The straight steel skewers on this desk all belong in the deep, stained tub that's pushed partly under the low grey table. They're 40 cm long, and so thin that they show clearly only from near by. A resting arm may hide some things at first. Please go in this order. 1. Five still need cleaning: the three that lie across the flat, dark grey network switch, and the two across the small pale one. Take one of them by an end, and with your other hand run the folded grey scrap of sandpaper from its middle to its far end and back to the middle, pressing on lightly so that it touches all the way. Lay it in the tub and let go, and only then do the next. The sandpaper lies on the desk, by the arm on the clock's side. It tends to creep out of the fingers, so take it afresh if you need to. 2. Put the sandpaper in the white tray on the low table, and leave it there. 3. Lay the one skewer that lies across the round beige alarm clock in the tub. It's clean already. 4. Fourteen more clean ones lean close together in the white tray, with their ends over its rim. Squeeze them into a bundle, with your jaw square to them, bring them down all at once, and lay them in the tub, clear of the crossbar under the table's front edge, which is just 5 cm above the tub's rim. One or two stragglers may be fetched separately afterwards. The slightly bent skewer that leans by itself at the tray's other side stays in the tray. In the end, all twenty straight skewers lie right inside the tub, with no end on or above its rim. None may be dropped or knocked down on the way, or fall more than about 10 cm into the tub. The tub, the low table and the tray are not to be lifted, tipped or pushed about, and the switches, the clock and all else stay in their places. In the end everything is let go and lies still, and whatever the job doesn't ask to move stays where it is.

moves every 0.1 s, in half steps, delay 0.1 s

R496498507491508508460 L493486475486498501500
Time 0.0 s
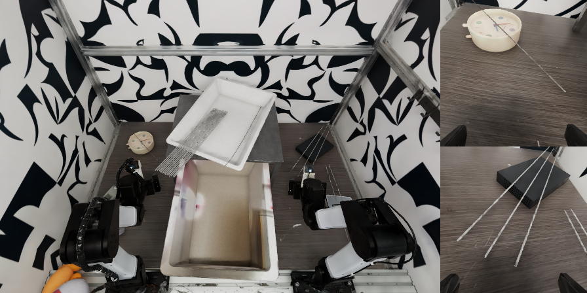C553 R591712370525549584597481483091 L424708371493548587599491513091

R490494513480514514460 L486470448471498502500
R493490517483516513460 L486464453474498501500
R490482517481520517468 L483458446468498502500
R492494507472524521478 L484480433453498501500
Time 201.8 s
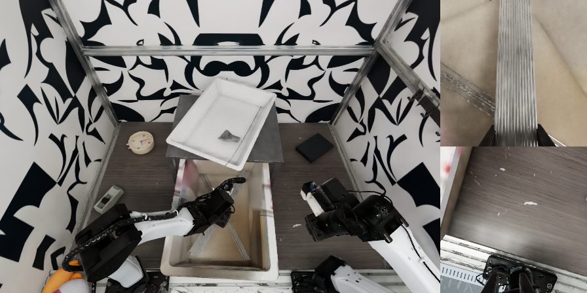C553 R570672309492596525595499532020 L504712337531581550586498449035

L496504500
L497502501
hold
hold
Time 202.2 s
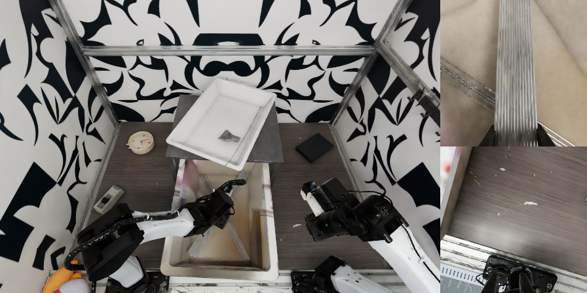C553 R570672309492596525595499532020 L503712337530581550586500449035

L500500500498500499516
L500500500498500499516
L501500498498500499511
L498502496
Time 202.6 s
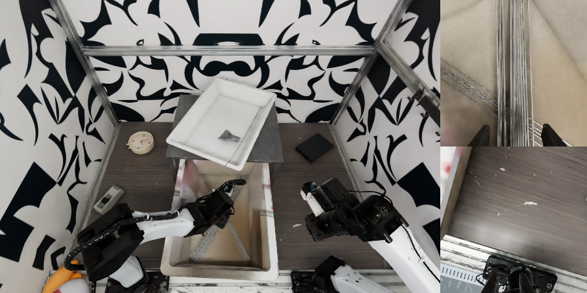C553 R570672309492596525595499532020 L504712338531581551586500449049

L498502496
L498502496
L479474465490500506500
L460444433485500510500
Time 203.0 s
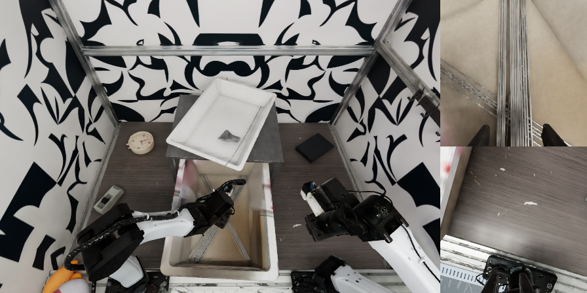C553 R570672309492596525595499532020 L503712337530581550586500449050

L443414407480500511500
L437396398478496510500
L428396405476494514520
L417406408473494519520
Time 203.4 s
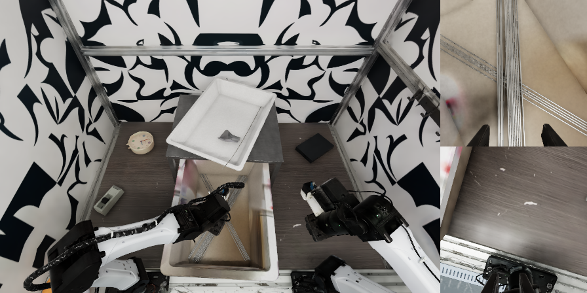C553 R570672309492596525595499532020 L498695324531584544584497447059

L407406418474494522511
L404400423475494523500
L406392431476496521500
L406390434477496519500
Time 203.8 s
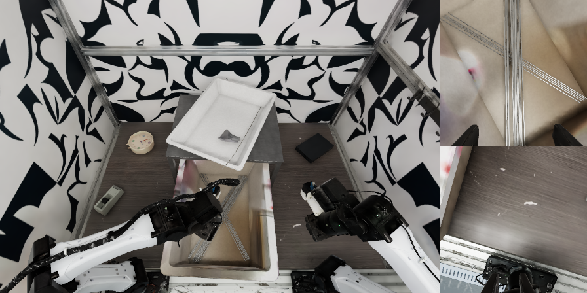C553 R570672309492596525595499532020 L489676315526588539585498448069

L423432449480496518500
L441474459484498516500
L458508469485498514500
L473510475487498511500
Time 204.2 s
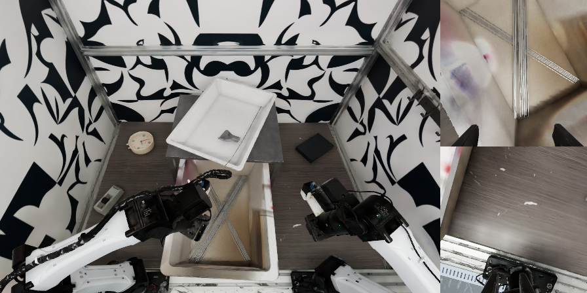C553 R570672309492596525595499532020 L482667311521591535586500449069

L483504481490498506500
L486502485493498505500
L493500489
L497496494
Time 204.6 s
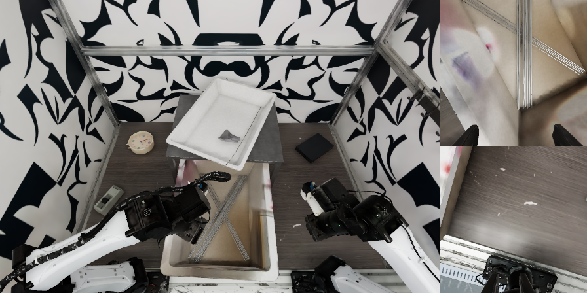C553 R570672309492596525595499532020 L479668309518593532586501450069

L501494498
L502496501
hold
hold
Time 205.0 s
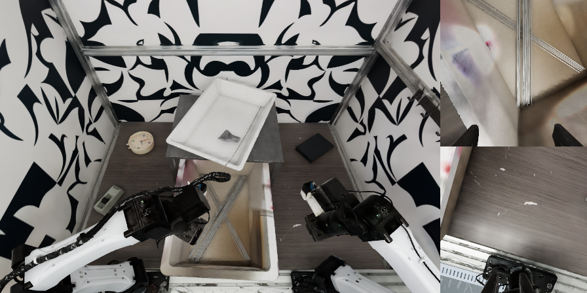C553 R570672309492596525595499532020 L479667309518593532586500450069

hold
hold
hold
hold
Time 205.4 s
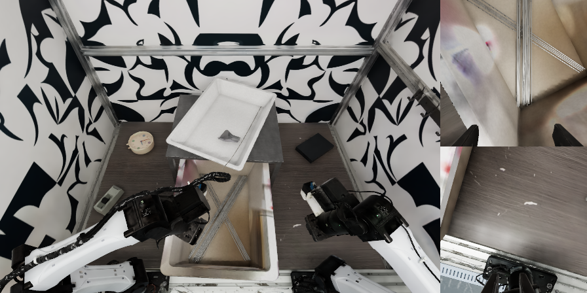C553 R570672309492596525595499532020 L479667309518593532586500450069

hold
hold
hold
hold
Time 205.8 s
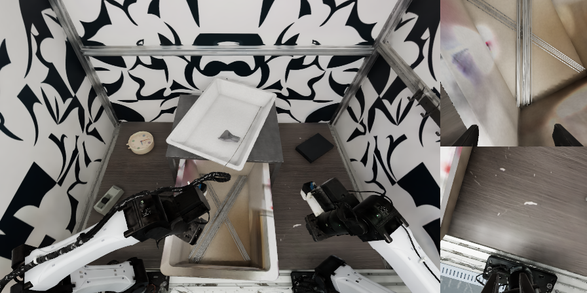C553 R570672309492596525595499532020 L479667309518593532586500450069

hold
hold
hold
hold
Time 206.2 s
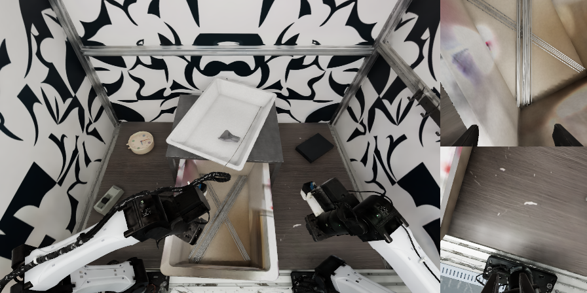C553 R570672309492596525595499532020 L479667309518593532586500450069

done
